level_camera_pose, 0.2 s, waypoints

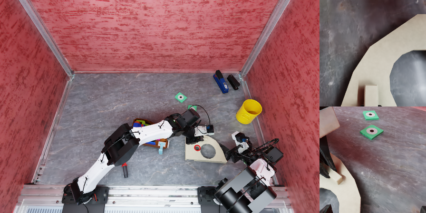R 322 820 308, -43 41 81, 86 -9 50, 80. L 209 878 343, 70 71 -6, -8 0 -100, 12. Camera 924, -1 85 52, 100 1 0
R581705327457541581586491550080 L552719336570571494492500400012

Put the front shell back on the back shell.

R581702327457541581586490550080 L545712337568573496493501400000
